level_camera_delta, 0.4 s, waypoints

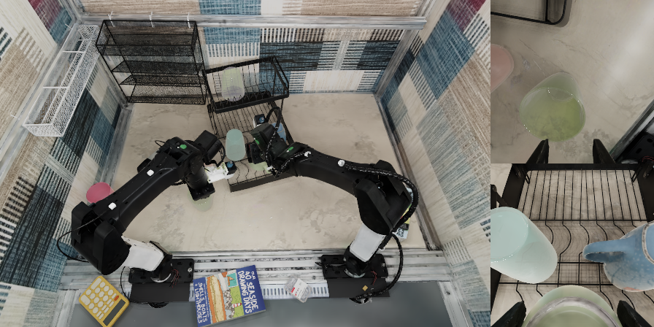R 36 777 534, -25 68 69, 95 3 31, 73. L -143 764 360, 3 100 9, 43 7 -90, 36. Camera 920, -1 86 51, 100 2 0

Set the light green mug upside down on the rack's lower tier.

R504501513506506499459 L494515483489501504499
